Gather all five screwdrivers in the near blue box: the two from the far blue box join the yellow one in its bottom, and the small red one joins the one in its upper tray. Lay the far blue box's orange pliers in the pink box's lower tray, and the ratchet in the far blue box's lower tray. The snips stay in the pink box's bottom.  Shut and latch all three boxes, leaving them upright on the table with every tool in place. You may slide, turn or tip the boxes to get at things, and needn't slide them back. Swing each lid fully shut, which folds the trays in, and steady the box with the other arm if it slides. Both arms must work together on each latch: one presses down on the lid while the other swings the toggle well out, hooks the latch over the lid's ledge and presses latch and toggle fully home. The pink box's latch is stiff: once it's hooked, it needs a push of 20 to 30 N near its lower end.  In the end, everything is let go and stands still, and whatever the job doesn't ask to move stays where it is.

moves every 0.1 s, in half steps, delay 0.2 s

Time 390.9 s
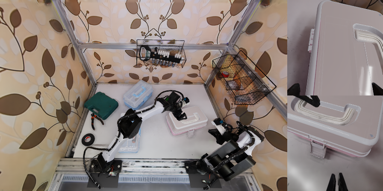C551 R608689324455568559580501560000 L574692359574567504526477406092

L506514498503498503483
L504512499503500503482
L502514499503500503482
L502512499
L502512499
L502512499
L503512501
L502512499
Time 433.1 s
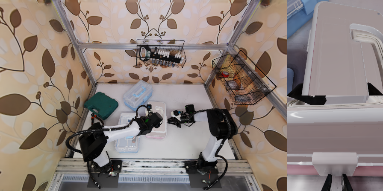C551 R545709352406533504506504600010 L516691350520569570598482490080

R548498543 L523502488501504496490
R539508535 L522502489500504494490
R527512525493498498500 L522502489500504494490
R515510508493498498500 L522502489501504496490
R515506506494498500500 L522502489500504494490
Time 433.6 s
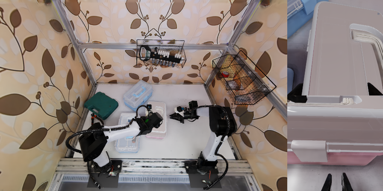C551 R553708362406534509509499600010 L516691350520569570598482490080

R513506506 L518504492500502494490
R515506514 L514504497
R514506510 L509502501
R513504508 L507502502
R513504508 L507502502
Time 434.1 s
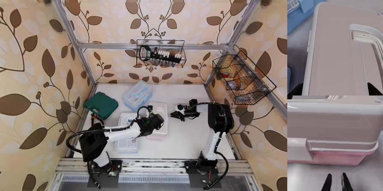C551 R555709365406534507507499600010 L517691348521568570598482489080

R513504508 L507502502
R511504507 L505500503
R509504501 L504500501
R507504496 L504500501
R506504494 L504500501
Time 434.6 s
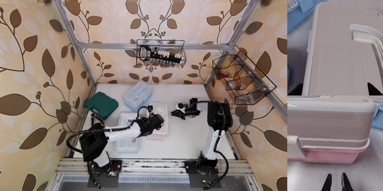C551 R556709369406534507507499600010 L518692348521568570598481489080

R504504494 L504500501
R505504496 L504500501
R505504496 L504500501
R505504496 L504500501
R503502497 L504500501
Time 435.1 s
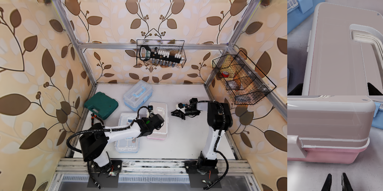C551 R557709368406534506507500600010 L518692348521568570598481489080

hold
hold
hold
R506492500500500500515 L507502496497502499490
R512482498500500500515 L510502491
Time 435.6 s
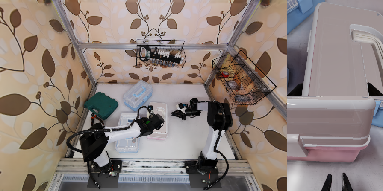C551 R557709368406534506507502600010 L518692348522568570597481489080

R519474500502500499523 L509500489497504499514
R520468498502500499516 L507498489497504499510
R520466496500498500524 L499484473497504499508
R518462492500498500516 L486466463
R516462492500498500523 L481442449
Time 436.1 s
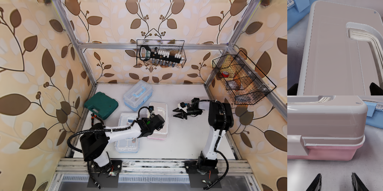C551 R560707368406534507508501600039 L519692347523568570597480487091

R515468489500498500516 L474422447
R511470490499498498509 L470414459
R510472491501498497516 L468416473500492500500
R508474493501498497516 L466428480501492502500
R506476494501500497508 L463440483502492506500
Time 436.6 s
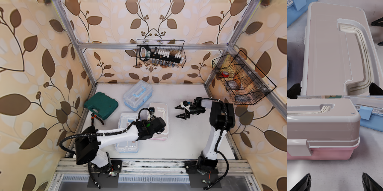C551 R564702368406534506507502600073 L520684339527568568596478484090

R507478496 L461448485503492508500
R504480494 L461450490504490505500
R505480496 L464450493505492503500
R503478497 L465452495505492503500
R504478499505498496500 L467450496505492503500
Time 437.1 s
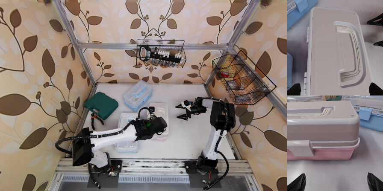C551 R565701368406533506508504600085 L519678335526570567596479484090

R504478499505498496500 L470450497507492502500
R506478498 L470452497507492502500
R503484497 L468460500507492502500
R503486495 L469462502507492502500
R501488496 L470464504506492500500
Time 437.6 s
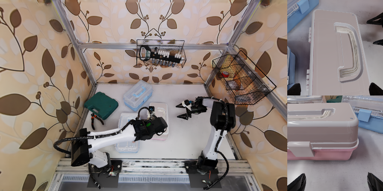C551 R565700368406533506507503600085 L519675334526570567597479484090

R501488496 L472464505506492500500
R501488497 L472464505506492500500
R501490497 L472464505506492500500
R501496497 L476468504506494500500
L482482504
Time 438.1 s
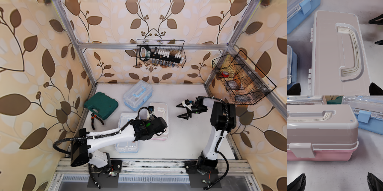C551 R565698368406533506507502600085 L517673333525569567597480485090

R502504499 L490498501
L496506501
L500506500
L503504501
L503504501
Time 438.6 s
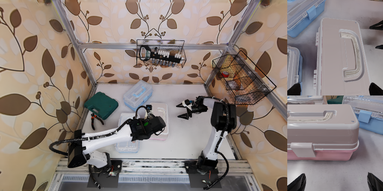C551 R565698367406535506507501600085 L515669334523568570597480487090

L503504501
L504504499
L504504499
L504504499
L503504501
L503504501
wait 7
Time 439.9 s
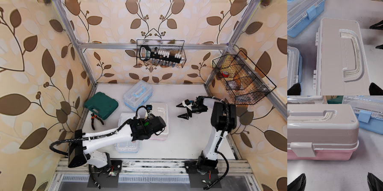C551 R566698367406535506507501600085 L515670334523568570597480487090

hold
hold
hold
hold
hold
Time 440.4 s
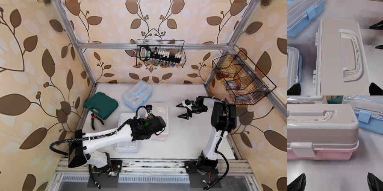C551 R566698367406535506507501600085 L515670334524568570597480487090

hold
hold
hold
hold
hold
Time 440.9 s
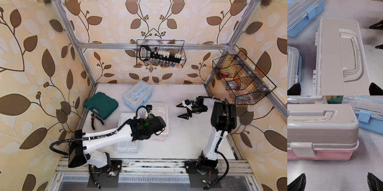C551 R566698367406535506507501600085 L515670334524568570597480487090

done
